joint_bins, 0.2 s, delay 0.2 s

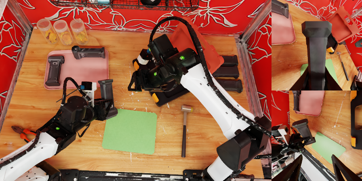R joints 33 103 99 -66 -28 23, 302 -25 204, 2 56 -83, 24 -81 -54, 73. L joints -32 68 25 12 7 -34, 282 97 114, 65 -57 -50, -27 -79 55, 30. Camera -2 -4 852, 41 -1 -91, 0 -100 2

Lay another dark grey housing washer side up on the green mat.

130 140 144 125 126 122 199 129 128 127 129 129 129 0
